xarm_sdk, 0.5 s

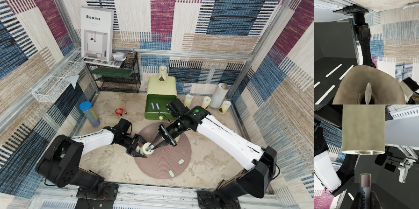R 136 30 287, -49 76 -42, -69 -63 -35, 13. L 162 65 164, -32 -94 -7, 93 -33 13, 52. Camera -99 6 817, 66 3 -75, 7 -100 1
right.set_servo_cartesian([136.5, 30.5, 286.7, -140.2, 56.8, -12.5])
right.set_gripper_position(123)
left.set_servo_cartesian([162.4, 65.2, 164.1, 117.5, 81.3, 8.3])
left.set_gripper_position(473)

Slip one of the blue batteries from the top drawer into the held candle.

right.set_servo_cartesian([144.4, 43.2, 263.2, -138.6, 56.3, -11.6])
right.set_gripper_position(0)
left.set_servo_cartesian([162.4, 65.2, 164.1, 116.8, 81.4, 7.6])
left.set_gripper_position(100)
